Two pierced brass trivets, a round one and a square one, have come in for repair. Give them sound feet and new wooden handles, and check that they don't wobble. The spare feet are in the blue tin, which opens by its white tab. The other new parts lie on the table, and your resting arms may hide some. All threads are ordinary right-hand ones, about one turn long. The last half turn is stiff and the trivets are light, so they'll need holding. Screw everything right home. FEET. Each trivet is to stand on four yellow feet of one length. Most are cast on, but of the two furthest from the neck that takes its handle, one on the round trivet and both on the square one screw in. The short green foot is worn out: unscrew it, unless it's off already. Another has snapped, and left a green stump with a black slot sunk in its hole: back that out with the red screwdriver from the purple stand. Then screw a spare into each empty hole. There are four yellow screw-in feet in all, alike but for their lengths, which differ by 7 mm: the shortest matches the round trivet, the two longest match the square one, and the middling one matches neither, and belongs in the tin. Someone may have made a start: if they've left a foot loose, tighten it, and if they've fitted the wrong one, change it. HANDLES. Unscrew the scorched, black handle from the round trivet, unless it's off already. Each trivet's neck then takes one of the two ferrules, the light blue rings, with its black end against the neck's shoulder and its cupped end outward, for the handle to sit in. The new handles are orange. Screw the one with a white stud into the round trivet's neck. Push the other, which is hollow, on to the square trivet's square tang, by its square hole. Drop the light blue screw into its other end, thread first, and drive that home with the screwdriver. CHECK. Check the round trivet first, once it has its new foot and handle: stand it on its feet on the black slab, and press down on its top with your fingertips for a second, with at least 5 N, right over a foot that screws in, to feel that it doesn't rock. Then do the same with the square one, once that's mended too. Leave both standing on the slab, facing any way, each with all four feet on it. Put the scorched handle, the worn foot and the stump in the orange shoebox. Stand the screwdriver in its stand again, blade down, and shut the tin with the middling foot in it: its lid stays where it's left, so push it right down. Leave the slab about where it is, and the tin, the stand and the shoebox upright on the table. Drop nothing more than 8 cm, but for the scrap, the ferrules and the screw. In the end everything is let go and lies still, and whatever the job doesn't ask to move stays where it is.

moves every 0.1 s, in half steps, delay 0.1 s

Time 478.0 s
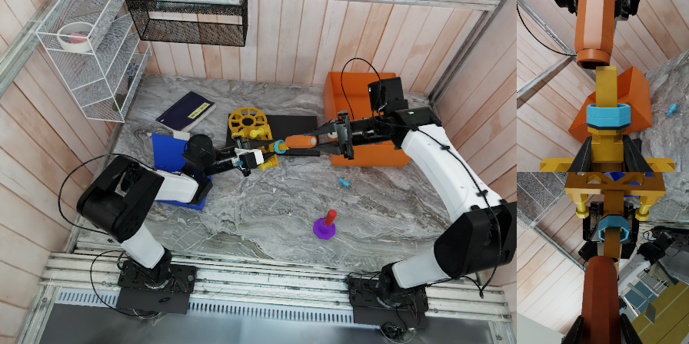C559 R530648361405530500522570432029 L514669373596493528525566429022

R495514496495498496490 L501492498
R495512496494498498490 L501490498
R495512496494498498490 L501490498
R495512496 L501490498
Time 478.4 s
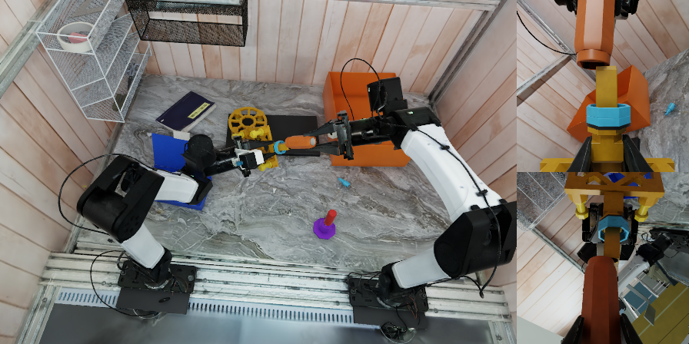C559 R530648361405530500522570432029 L514669373596493528525566429022

R495512496 L501490498
R495512496 L500490500
R495512496 L500490500
R495512496 L500490500
R495512496 L500490500
R495512496 L500490500
R495512496 L501490498
R500504492 L500490500
R508498488 L500490500
R513492483 L500490500
R518488482 L499494502
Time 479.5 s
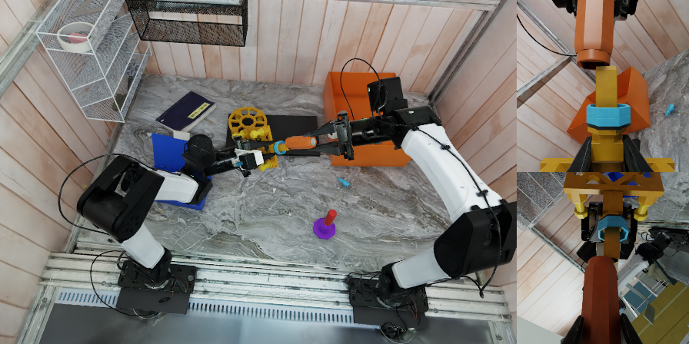C559 R530648360405530499523570432029 L514668372596492526524567430022

R521494485497498503490 L498498506
R522500490499498510490 L497500510
R524504495502498515490 L497504512496494501490
R523506494505496520490 L497508512493494502490
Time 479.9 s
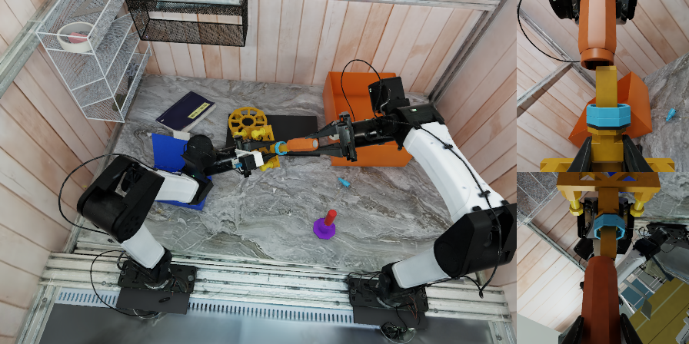C559 R531647358404528496523570433029 L515667371597490524524569431022

R524504495506496521490 L497510512493494502490
R524496497510496522490 L495512509493496502490
R524496497510498522490 L495510509493496502490
R524496497510496524490 L496512507493496502490
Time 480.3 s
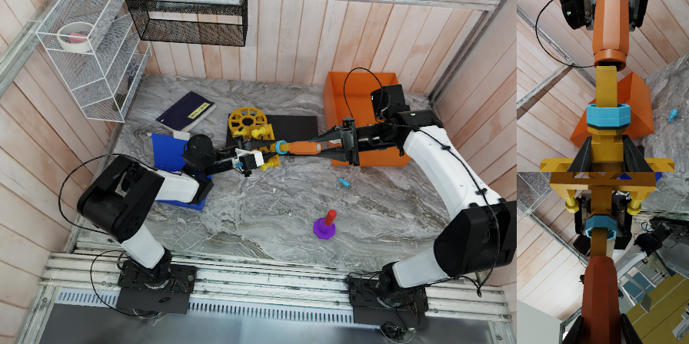C559 R533650357403522495520573434029 L515666372596490525525569432022

R520490497510498522490 L497514503493498504490
R515482500509498517490 L500514500493500504490
R513480500509500513490 L500514500493500504490
R513476500509500513490 L501514498495502503490
